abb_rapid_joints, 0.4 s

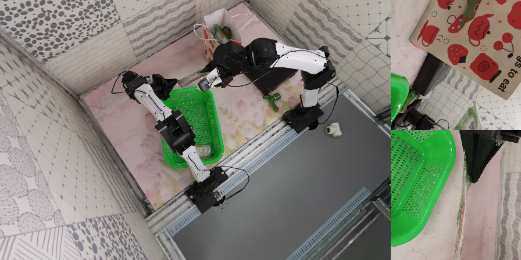R joints 55 113 129 -66 14 -49, 320 84 306, 54 37 -75, 81 2 59, 40. L joints 2 123 108 -70 67 -32, 435 165 192, 5 -93 -37, 49 -30 82, 0. Camera -15 389 1033, 24 -19 -95, -59 -81 1
T_ROB_R: MoveAbsJ [55.1,113.4,129.1,-65.6,14.0,-48.5], vmax, fine, tool0;
T_ROB_R: g_MoveTo 39.7;
T_ROB_L: MoveAbsJ [2.0,123.0,107.8,-70.1,67.5,-32.0], vmax, fine, tool0;
T_ROB_L: g_MoveTo 0.4;

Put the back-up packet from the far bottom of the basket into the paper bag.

T_ROB_R: MoveAbsJ [55.2,113.5,128.8,-64.2,14.8,-47.5], vmax, fine, tool0;
T_ROB_R: g_MoveTo 39.8;
T_ROB_L: MoveAbsJ [2.4,122.5,105.7,-69.7,68.4,-34.4], vmax, fine, tool0;
T_ROB_L: g_MoveTo 0.0;
